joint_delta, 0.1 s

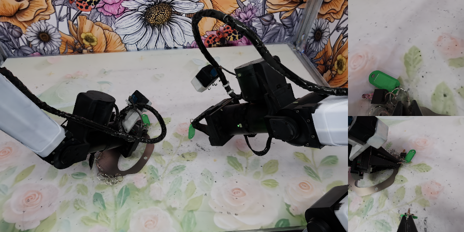R joints 29 64 24 1 -19 -1, 245 -107 101, 50 64 -59, 69 -70 -18, 2. L joints -40 106 31 41 2 11, 313 31 17, 61 -56 -56, -74 -66 -14, 12. Camera -137 -39 512, 71 -3 -71, -6 -100 -2

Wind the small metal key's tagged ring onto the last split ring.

R500500500500500500498 L499526474586507497498
